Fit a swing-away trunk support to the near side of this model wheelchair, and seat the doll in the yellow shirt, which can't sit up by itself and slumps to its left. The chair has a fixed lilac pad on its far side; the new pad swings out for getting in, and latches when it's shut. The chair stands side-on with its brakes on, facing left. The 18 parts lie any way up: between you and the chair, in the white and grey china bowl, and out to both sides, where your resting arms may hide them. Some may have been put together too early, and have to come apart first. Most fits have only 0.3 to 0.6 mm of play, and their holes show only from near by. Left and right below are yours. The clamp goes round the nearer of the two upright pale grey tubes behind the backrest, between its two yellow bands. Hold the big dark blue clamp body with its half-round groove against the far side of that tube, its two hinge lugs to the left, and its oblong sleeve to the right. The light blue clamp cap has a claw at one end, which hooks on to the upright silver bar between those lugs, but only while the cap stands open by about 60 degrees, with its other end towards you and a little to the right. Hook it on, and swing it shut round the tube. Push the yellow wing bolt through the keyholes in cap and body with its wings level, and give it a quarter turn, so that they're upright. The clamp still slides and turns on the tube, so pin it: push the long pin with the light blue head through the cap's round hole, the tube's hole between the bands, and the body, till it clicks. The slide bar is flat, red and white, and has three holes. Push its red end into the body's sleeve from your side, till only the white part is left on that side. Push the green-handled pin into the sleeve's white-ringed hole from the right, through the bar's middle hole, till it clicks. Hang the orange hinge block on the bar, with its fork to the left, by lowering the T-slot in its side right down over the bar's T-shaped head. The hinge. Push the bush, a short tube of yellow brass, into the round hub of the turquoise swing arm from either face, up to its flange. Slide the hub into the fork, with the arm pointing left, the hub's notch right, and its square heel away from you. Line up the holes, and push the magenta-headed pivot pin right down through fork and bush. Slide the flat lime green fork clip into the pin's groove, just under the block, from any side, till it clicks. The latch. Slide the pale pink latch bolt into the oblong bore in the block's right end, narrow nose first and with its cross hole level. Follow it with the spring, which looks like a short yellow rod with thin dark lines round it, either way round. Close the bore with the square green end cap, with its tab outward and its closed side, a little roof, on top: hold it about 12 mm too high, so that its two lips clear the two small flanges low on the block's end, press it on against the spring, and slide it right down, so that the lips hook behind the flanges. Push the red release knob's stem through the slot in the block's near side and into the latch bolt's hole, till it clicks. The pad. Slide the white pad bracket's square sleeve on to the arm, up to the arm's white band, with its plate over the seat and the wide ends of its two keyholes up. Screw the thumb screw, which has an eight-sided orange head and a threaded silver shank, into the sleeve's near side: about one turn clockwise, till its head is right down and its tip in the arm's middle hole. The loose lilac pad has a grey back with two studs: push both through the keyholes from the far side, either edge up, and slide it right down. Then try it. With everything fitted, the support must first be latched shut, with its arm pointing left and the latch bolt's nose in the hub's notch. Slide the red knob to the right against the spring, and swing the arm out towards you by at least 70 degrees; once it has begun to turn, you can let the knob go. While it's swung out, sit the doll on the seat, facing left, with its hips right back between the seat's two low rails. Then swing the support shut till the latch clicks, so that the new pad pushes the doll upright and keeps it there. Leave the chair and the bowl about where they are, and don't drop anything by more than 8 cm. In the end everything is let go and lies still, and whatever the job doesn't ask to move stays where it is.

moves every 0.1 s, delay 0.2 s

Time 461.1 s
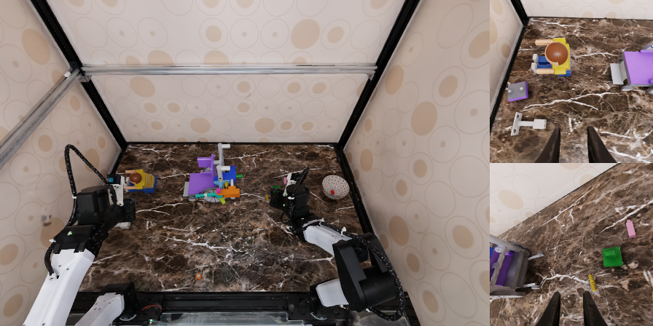C551 R534696383477555581591542497024 L405670352496565576600500506027

R539535530486500466500
R530535525489499475500
R521531519492499485500
R515525517495500491500
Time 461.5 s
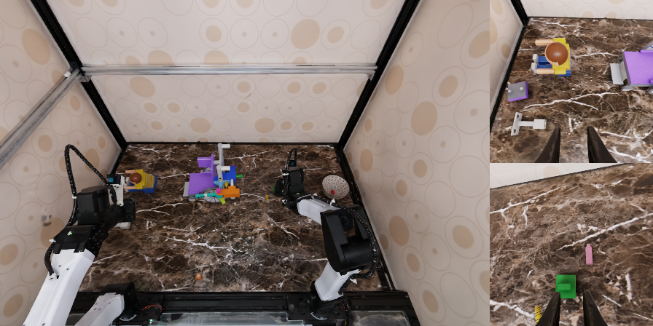C551 R544703394498567574599510494024 L405670352496565576600500506027

R510514513498501495500
R507507510499501496500
R506503508
R506503508
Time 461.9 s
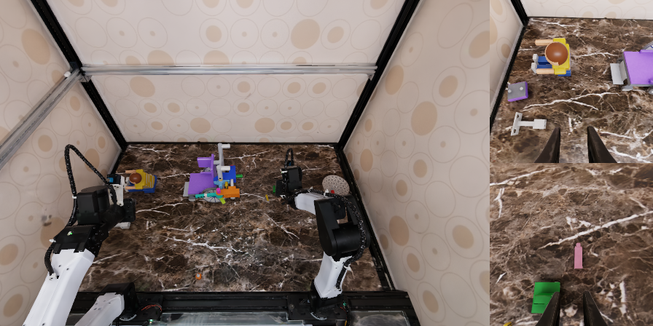C551 R547710397503572570600501495024 L405670352496565576600500506027

R506504508
R506504507
R505504505
R505503503
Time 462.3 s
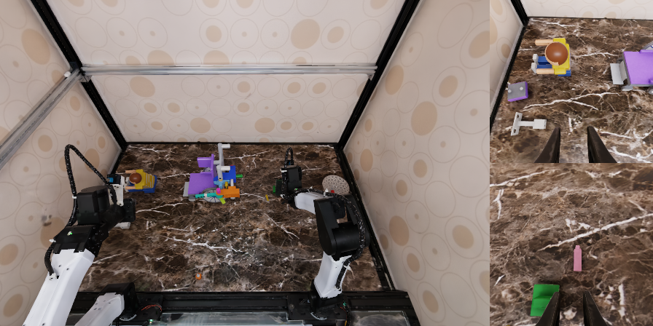C551 R547710398504571570600500495024 L405670352496565576600500506027

R503502501
hold
hold
hold
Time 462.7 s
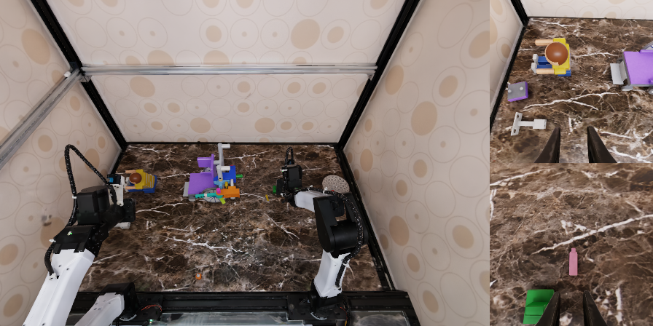C551 R548711399505571570600499494024 L405670352496565576600500506027

hold
R500506507
R501511512
R501511512
R502509512
R500504513
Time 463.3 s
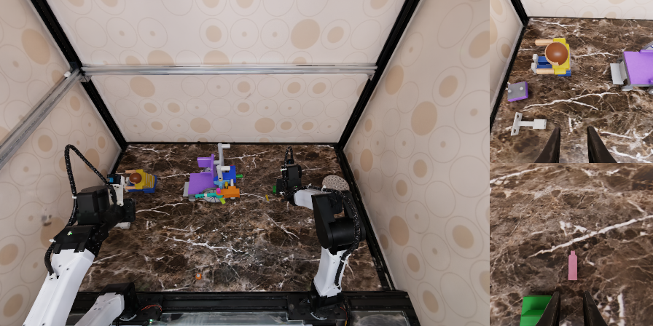C551 R549713401506572569600498494024 L405670352496565576600500506027

R499502515503499502500
R498502513503499502500
R498502509502499502500
R497502508502499502500
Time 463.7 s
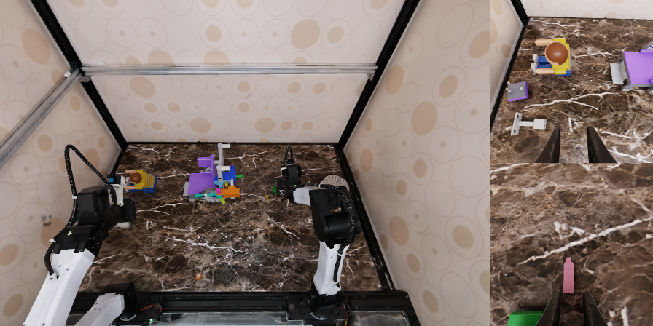C551 R550716404507573568600497493024 L405670352496565576600500506027

R497503508502498502500
R497504509502498502500
R497503507502498502500
R496500505502499502500
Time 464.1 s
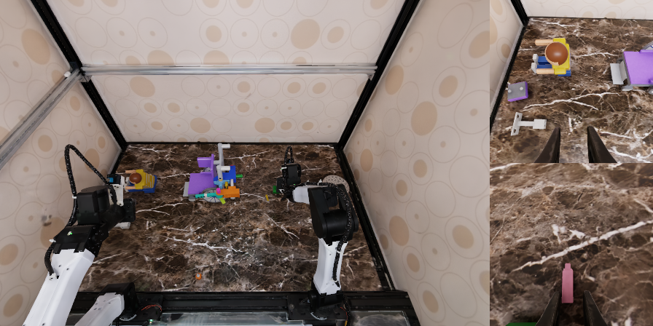C551 R550719406507573568600497493024 L405670352496565576600500506027

R496499503
R496498503
R496498503
R496498503
R496499502
R497499502
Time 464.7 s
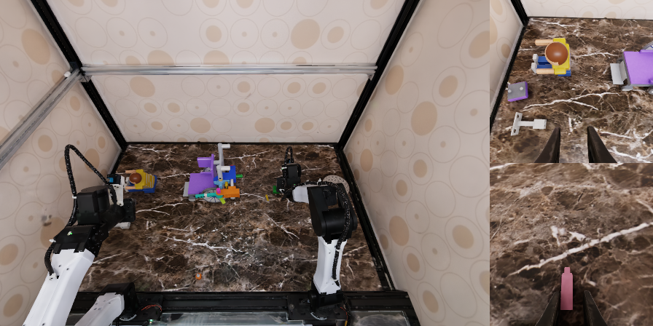C551 R550719406506573569600498493024 L405670352496565576600500506027

R498500501
hold
hold
hold
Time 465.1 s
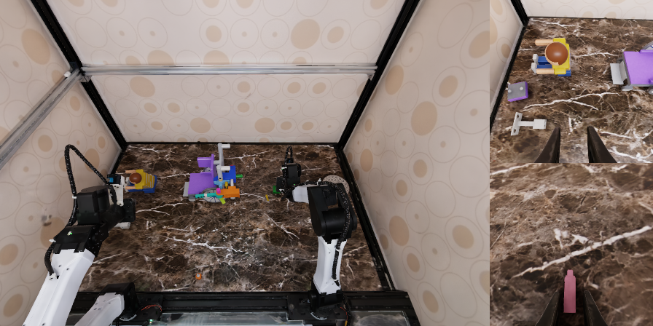C551 R550719407505572569600499494024 L405670352496565576600500506027

R501500499500500500495
R501500499500500500495
R500500499500500500490
R500501499500500500490
R500500499500500500492
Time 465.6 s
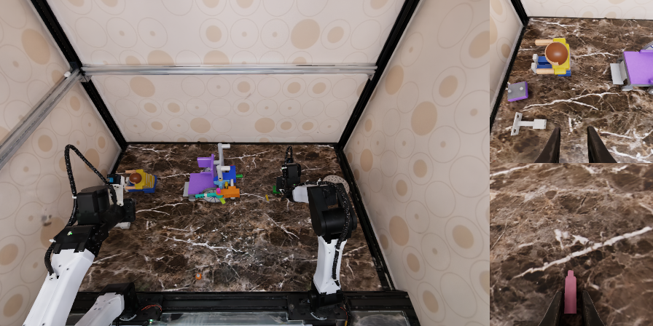C551 R549718407505572570600499494017 L405670352496565576600500506027

R500501499499500500494
R500501499499500500495
R500501499499500500495
R500501499499500500495
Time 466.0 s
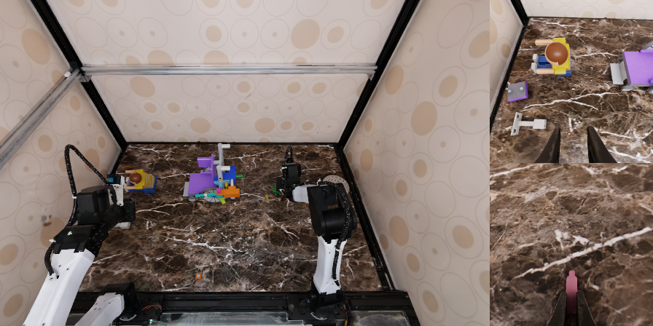C551 R549718407505571570600499494010 L405670352496565576600500506027

R500501499499500500505
hold
hold
hold
hold
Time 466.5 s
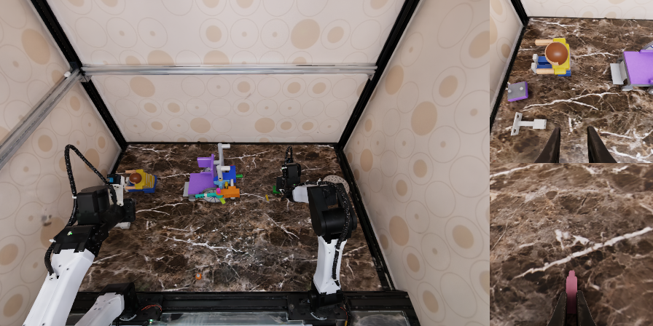C551 R549718407505572570600499494010 L405670352496565576600500506027

R500487499
R499473498499498500500
R489464490498485499500
R478454482497471498500
R467450474499456498500
R460455466500447498500
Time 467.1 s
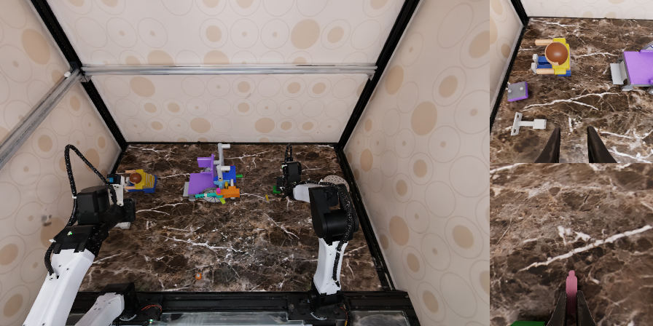C551 R547713405499575566600499503010 L405670352496565576600500506027

R455462458500442497500
R453469452500439497500
R451470449500437497500
R452467450502436498500
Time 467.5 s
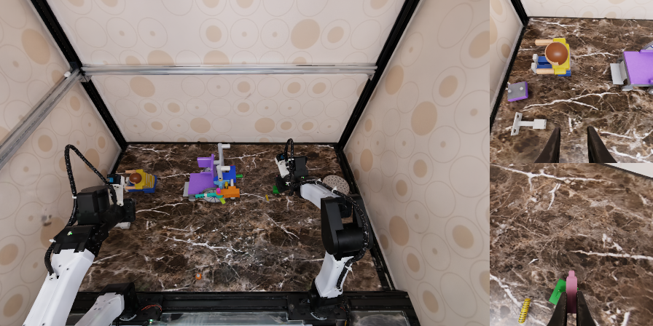C551 R538703397473576559590498544010 L405670352496565576600500506027

R453463449503437500500
R456463446502439502500
R456465444501444504500
R458470443499448505500
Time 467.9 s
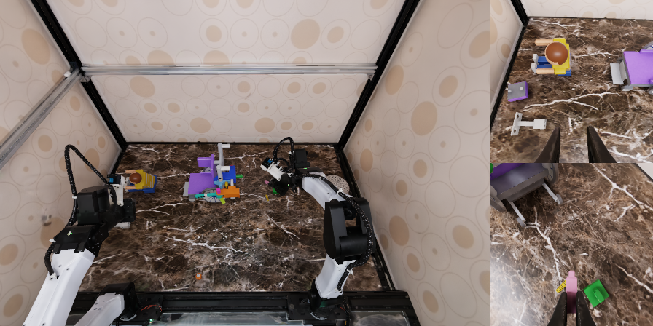C551 R525692385445577533545494589010 L405670352496565576600500506027

R459483448497460505500
R460490456495470505500
R465496467495481504500
R471497479496489504500
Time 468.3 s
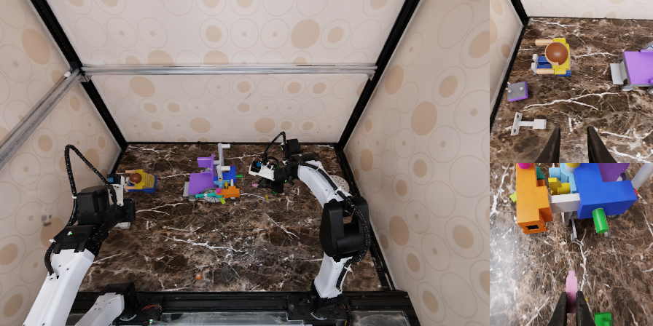C551 R513683375434575510505491600010 L405670352496565576600500506027

R482498487497494503500
R490498491498497503500
R494498493498498503500
R495498494497498503500
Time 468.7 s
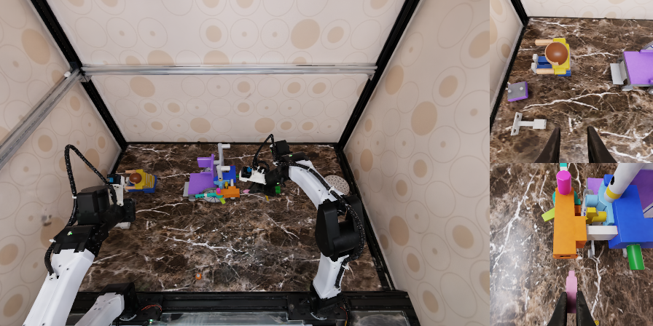C551 R507683371433574503497493600010 L405670352496565576600500506027

R495498493497498503500
R495498493497498503500
R496498494498499502500
R497499496
R498500497
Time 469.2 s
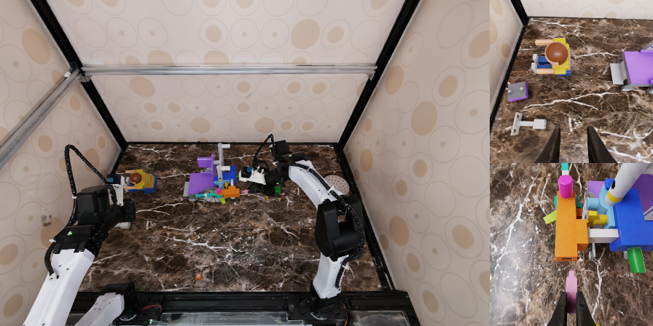C551 R506683371432573502496493600010 L405670352496565576600500506027

R499500498
hold
hold
hold
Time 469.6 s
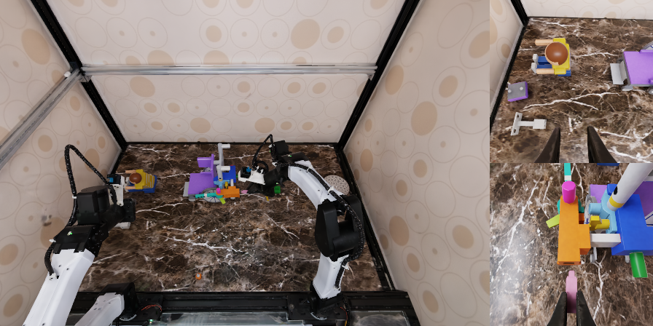C551 R505683370431572501495494600010 L405670352496565576600500506027

R499500498
R497499497499500498500
R495499498
R495499499
R496499502
R497499504
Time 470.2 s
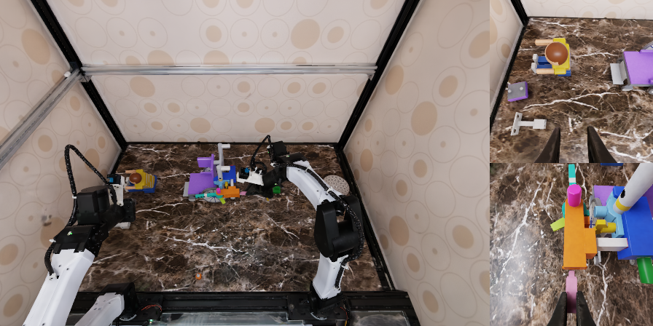C551 R503683368431573499494496600010 L405670352496565576600500506027

R496500505
R495500505
R496500505
R497500504
